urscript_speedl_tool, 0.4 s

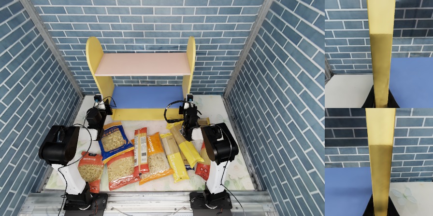R 153 689 640, 2 0 100, 100 0 -2, 12. L -348 691 636, 0 1 100, 100 0 0, 12. Camera 881, 0 77 64, 100 0 0

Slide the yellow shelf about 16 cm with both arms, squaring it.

speedl(in_tool([0.000, -0.004, -0.006, 0.01, 0.00, 0.00]), a=5) # right
rq_move(255) # right
speedl(in_tool([0.000, -0.005, -0.008, 0.00, 0.00, 0.00]), a=5) # left
rq_move(255) # left
